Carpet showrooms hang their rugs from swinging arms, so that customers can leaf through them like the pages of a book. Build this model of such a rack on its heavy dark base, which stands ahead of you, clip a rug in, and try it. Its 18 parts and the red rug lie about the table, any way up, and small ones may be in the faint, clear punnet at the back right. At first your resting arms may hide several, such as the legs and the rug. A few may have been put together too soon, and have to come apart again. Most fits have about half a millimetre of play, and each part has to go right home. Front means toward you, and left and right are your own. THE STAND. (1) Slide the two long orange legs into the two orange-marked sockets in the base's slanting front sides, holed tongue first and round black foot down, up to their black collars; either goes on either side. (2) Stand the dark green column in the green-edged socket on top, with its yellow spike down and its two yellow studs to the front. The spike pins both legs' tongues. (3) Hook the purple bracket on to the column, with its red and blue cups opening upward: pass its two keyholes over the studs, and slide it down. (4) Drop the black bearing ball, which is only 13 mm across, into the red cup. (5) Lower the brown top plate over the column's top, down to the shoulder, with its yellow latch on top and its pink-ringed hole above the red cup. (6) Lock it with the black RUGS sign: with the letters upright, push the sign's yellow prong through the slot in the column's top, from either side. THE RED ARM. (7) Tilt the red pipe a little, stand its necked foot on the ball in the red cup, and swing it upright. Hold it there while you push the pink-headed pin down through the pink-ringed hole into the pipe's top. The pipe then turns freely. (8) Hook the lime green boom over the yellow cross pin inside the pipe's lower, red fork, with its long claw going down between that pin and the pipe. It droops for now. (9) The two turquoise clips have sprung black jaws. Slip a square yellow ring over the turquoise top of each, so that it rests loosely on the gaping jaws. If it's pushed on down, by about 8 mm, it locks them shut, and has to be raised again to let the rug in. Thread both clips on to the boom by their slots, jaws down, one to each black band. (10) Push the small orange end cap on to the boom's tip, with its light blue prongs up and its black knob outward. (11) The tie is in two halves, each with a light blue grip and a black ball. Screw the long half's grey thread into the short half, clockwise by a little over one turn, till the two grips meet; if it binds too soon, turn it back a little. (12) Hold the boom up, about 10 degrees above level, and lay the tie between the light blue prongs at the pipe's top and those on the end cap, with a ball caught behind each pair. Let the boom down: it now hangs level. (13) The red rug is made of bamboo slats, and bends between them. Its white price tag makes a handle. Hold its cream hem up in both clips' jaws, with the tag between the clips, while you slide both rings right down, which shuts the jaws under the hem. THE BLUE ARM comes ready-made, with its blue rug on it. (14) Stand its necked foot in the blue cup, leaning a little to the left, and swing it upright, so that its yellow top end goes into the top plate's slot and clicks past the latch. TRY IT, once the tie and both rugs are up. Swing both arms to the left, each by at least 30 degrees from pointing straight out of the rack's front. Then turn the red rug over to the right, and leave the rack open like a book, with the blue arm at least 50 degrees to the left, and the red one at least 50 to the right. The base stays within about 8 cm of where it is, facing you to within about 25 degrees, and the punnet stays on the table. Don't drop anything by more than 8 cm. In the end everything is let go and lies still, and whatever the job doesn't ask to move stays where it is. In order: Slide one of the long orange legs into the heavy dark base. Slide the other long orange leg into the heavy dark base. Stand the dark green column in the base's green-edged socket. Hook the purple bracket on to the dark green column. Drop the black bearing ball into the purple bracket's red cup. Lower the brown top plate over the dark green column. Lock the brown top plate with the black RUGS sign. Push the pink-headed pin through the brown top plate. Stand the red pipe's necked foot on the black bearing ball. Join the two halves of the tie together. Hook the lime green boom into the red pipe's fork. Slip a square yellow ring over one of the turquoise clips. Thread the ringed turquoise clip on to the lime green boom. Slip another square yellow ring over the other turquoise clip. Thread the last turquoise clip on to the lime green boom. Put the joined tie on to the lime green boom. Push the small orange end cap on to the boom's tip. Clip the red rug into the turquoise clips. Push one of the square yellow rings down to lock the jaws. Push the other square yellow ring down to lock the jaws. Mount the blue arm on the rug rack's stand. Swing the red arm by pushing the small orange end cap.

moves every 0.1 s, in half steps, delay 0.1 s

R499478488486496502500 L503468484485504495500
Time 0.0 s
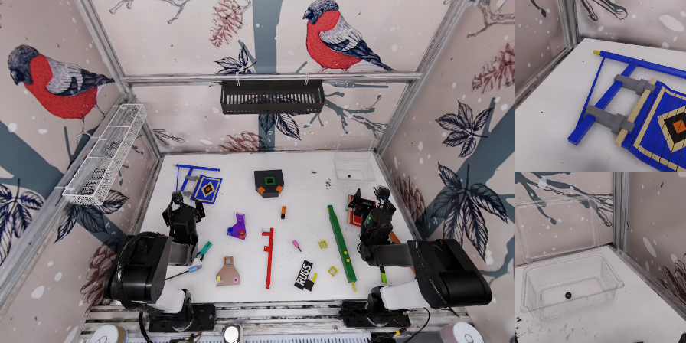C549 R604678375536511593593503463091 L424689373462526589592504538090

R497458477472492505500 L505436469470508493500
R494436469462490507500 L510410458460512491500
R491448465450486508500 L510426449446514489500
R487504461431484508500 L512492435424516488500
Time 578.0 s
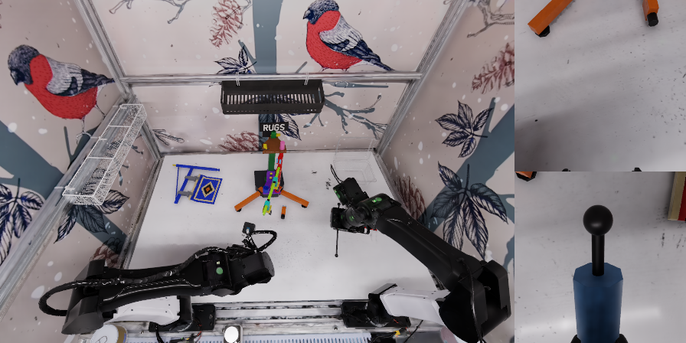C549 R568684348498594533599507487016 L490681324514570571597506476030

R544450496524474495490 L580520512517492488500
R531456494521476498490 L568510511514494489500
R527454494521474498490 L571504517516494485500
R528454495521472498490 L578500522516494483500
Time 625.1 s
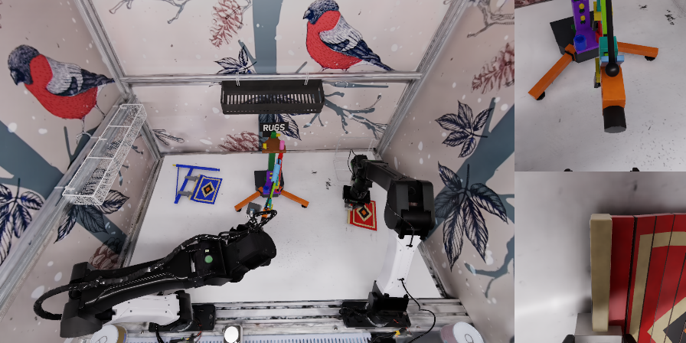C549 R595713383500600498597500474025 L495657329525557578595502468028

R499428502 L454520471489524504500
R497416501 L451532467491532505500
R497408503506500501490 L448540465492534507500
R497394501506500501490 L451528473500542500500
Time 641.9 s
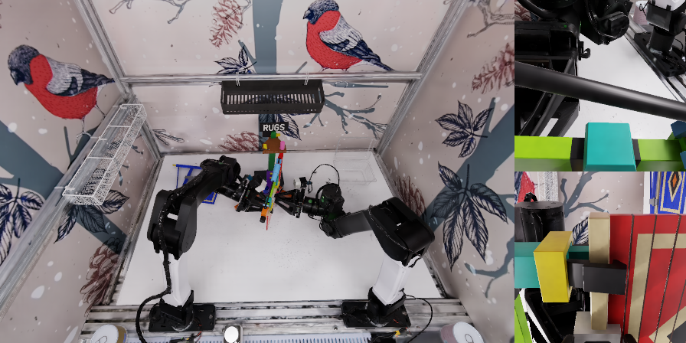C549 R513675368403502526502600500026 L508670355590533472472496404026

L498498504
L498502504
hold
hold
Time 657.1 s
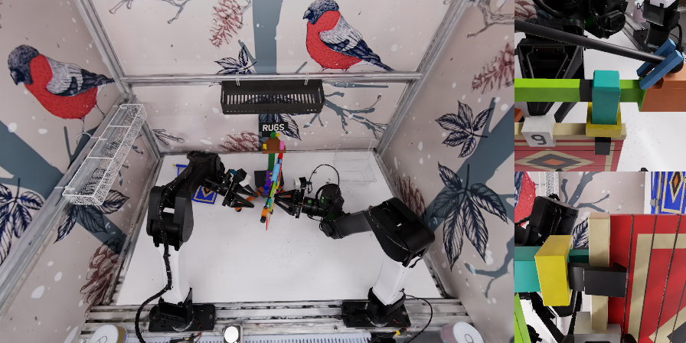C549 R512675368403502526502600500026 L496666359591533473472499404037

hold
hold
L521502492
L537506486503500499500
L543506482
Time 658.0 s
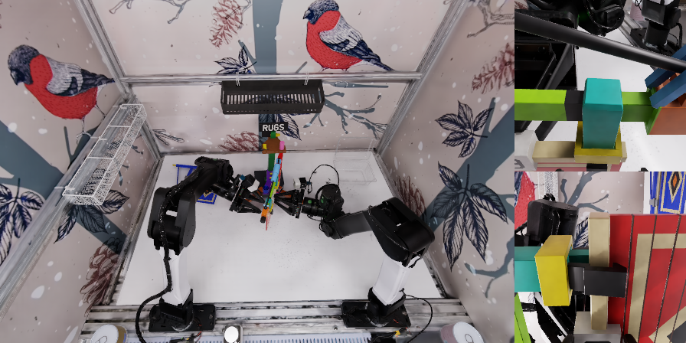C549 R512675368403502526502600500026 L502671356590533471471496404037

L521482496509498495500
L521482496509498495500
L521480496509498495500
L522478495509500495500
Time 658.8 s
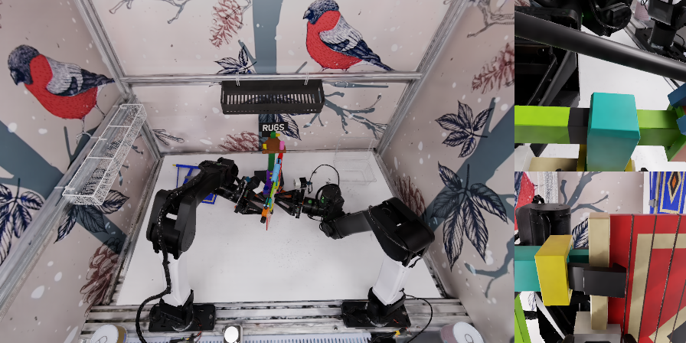C549 R513675368404502526502600500026 L506672355590534473473495404031

L504474495509500495475
L504474495509500495475
L504474495509500495475
L504474495509500495490
L504474495509500495490
L503478497509500495490
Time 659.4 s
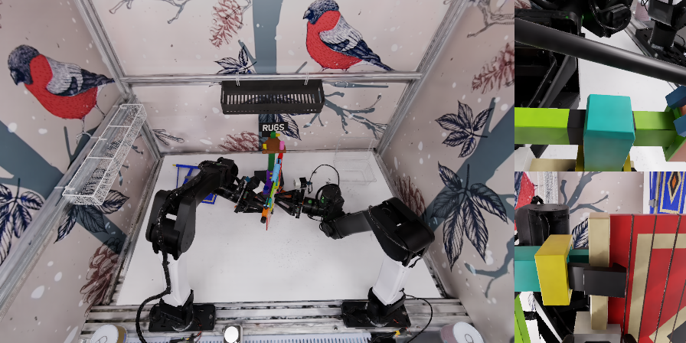C549 R513675368404502526502600500026 L506671355590534473473496404025

L503486497506502496490
L503496497
L503502499
hold
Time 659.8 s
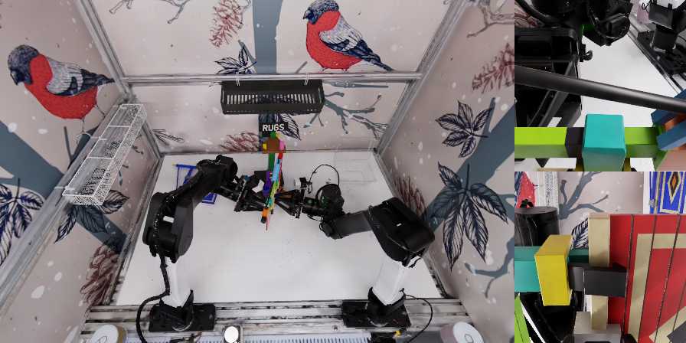C549 R513675368404502526502600500026 L506669355591533475473500404025

hold
hold
hold
hold
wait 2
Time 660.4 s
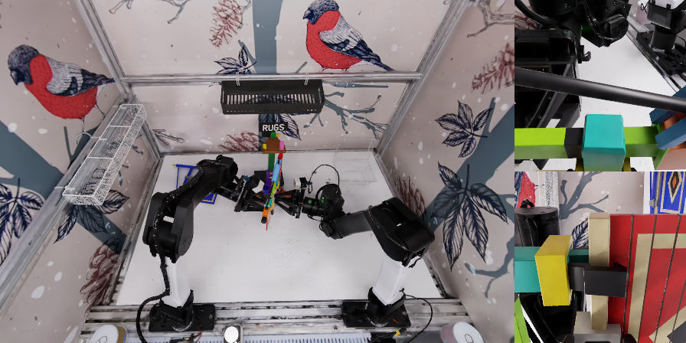C549 R513675368404502526502600500026 L506669355591533474473501404025

L502504501
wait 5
L503506503
L506512507
L504522506499500506490
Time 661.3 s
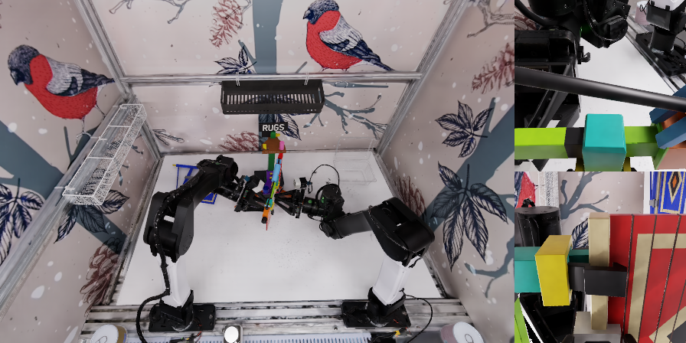C549 R513675368404502526502600500026 L506669355591532474472500404025

L501534507500500511490
L498544505499500517490
R500496500 L494552504499500522490
R498496499 L491562505499500526490
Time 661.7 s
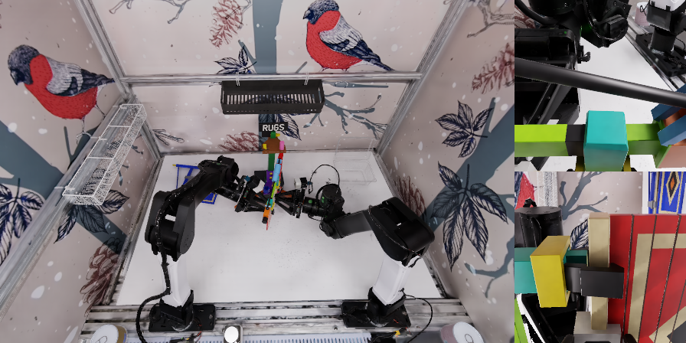C549 R513675368404503527503600500026 L507670355591532473472499404025

R498496499 L489568504500500529490
R498496499 L486566502498498528490
R498492499 L483574503499498530490
R498492499 L483580503499498532490
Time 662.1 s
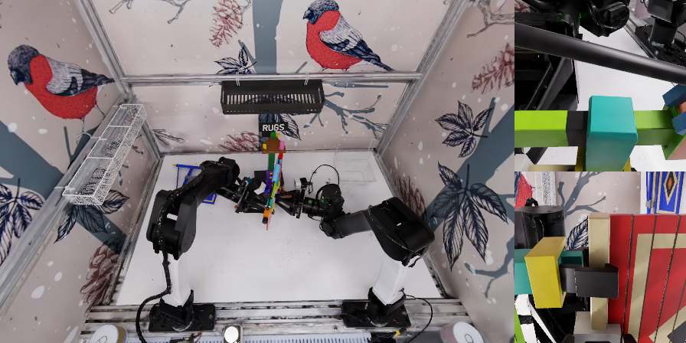C549 R513676368404503527503600499026 L507672355590534473472497404025

R498492499 L481586503497498536490
R498490499 L479592502496498538490
R499490497 L479592502496498538490
R499490497 L478596501497498540490
R498490499 L477602503496498542490
R498490499 L475608502496498544490
R498490499 L475612502497498547490
R499490497 L475612502497498547490
R499490497 L475612502497498545490
R498490499 L475612502497498545490
R498490499 L475612502497498545490
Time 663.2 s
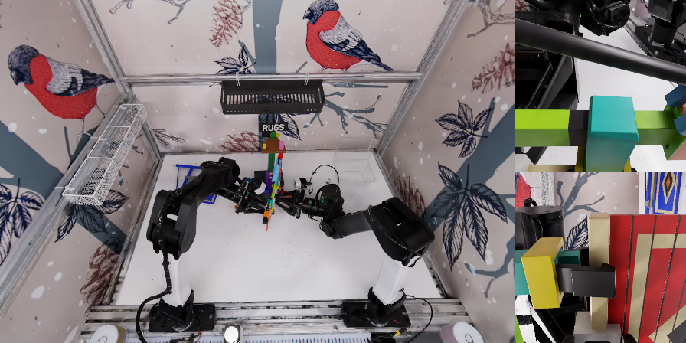C549 R513676368404504527503600498026 L507673355590534473472496404025

R498490499 L474610504497498545490
R498490499 L474610504497498545490
R498490499 L474610504497498545490
R498490499 L474610504497498545490
R498490499 L475610502497498545490
R498490499 L475610502497498545490
R498490499 L476596505498498539490
R498490499 L480580506499498532490
R498490499 L484566506499498526490
R498490499 L487550505501498518490
R498490499 L491536505501498512490
R498492499 L496522505501500507490
R498494499 L498510504502500501490
R499496497 L503498503503500497490
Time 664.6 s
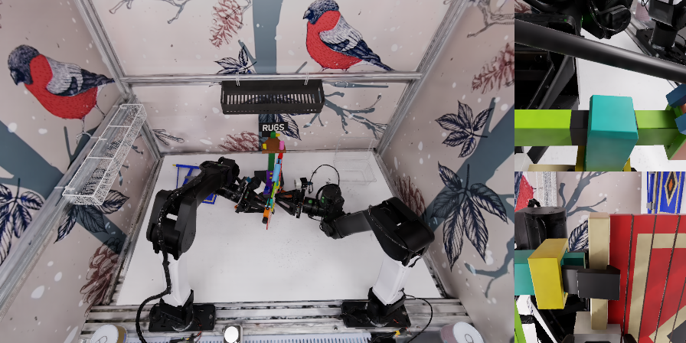C549 R513675368404503528503600500026 L507672356591533473473497404025

L501502503503500499514
R499504497 L501506503504500502513
R499506497 L501510503505500502512
R498508495 L499514502506500505500
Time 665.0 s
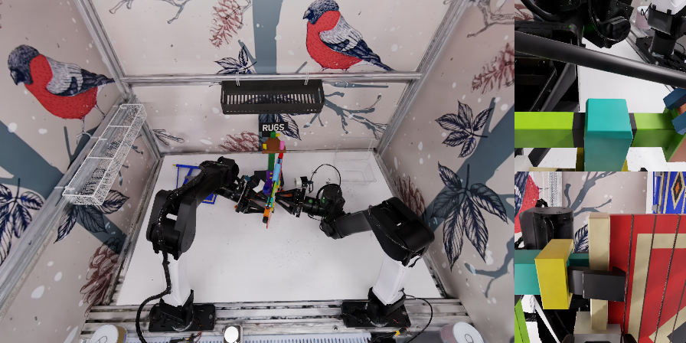C549 R513674369404501528501600502026 L507670356592529473473497404037

R498508495495496498490 L499514502506500507500
R499510497495498498490 L499516502506500507500
R502510501 L485510504503500508500
R504510502 L473504506501500507500
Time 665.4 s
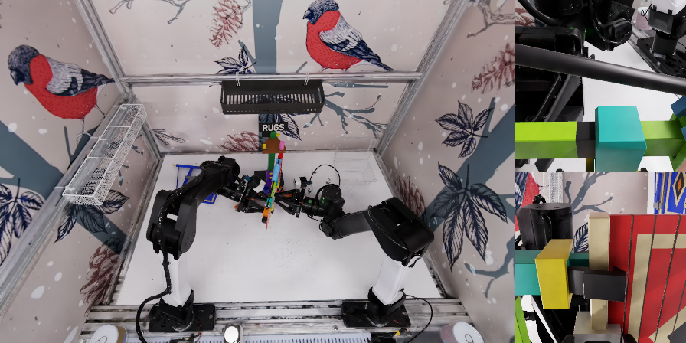C549 R513674368404500527501600501026 L508670356592529473472500404037

R504508502 L461496509499498508500
R505510502 L453490512497498507500
R505512504 L456490511496498505500
R505516504495502498490 L462488507
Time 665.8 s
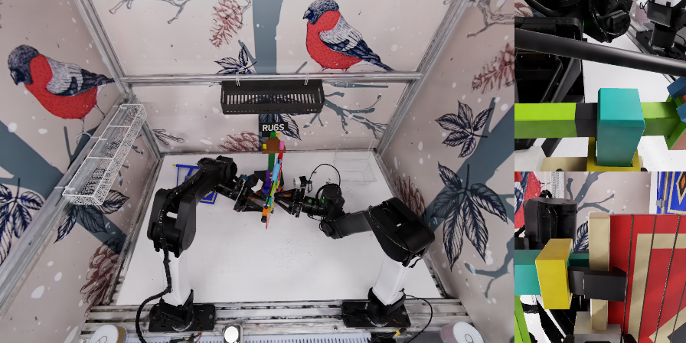C549 R512673368403500526500600502026 L504670357591532473471501404037

R505518504494502495490 L469484501
R505518504495502496490 L471482502
R503518503495502498490 L472480505
R501512503 L472482505
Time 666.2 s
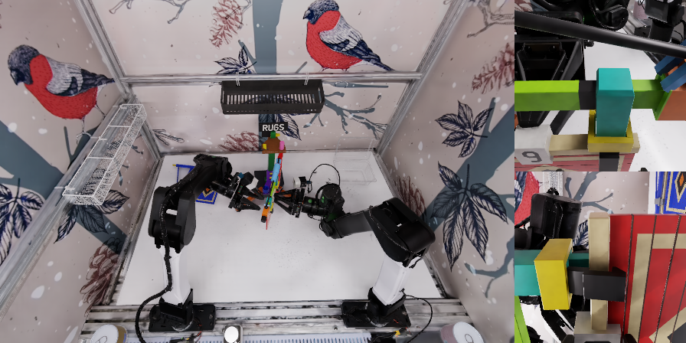C549 R512673367403501525501600501026 L501669358590533473471501404037

R501512503 L472482503
R501512503 L474482504494496499500
R501512503 L479484502494496499500
R502512501 L484486502494496499500
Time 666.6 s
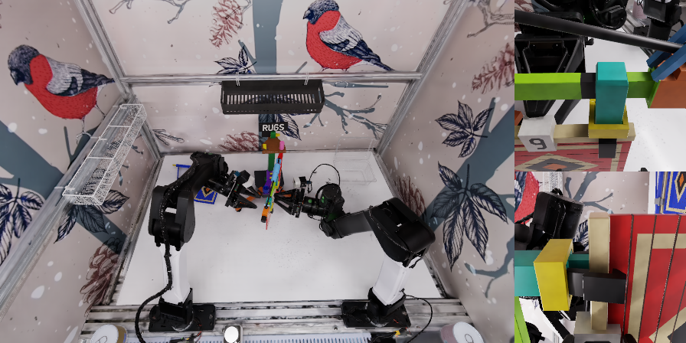C549 R512673367403501525501600501026 L498668359590533473471501404037

R502512501 L488488501
R500510500 L488488501
R500508500 L489488504
R501504498 L489488504
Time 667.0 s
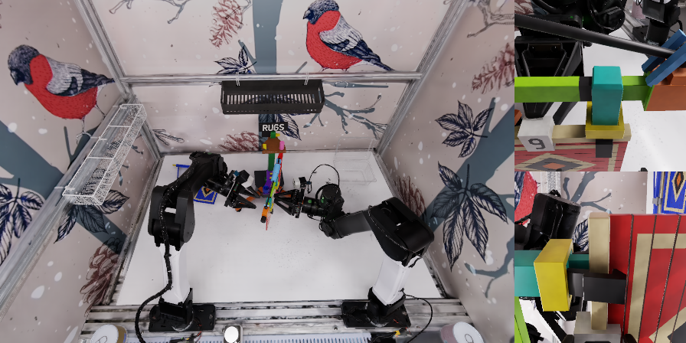C549 R512674367403501525501600500026 L497667359590534472471500404037

L492490503
L496494500
hold
hold
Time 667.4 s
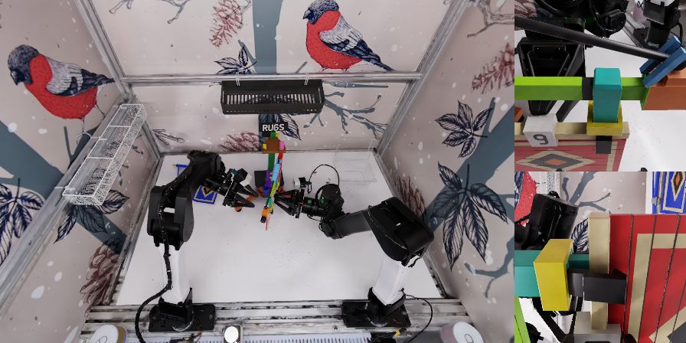C549 R512675367403501525501600500026 L496666359590533473472498404037

hold
hold
hold
L521502492
L538504484503498499500
